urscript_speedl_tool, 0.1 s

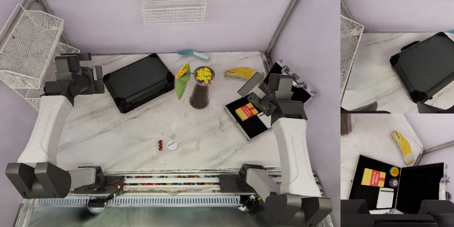R 368 667 401, 18 73 66, 64 -60 48, 28. L -326 657 481, -3 67 74, 100 1 2, 74. Camera 887, -2 88 48, 100 2 0

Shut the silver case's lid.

speedl(in_tool([-0.021, 0.088, 0.030, -0.05, 0.03, 0.05]), a=5) # right
rq_move(159) # right
speedl(in_tool([0.000, 0.000, 0.000, 0.00, 0.00, 0.00]), a=5) # left
rq_move(0) # left
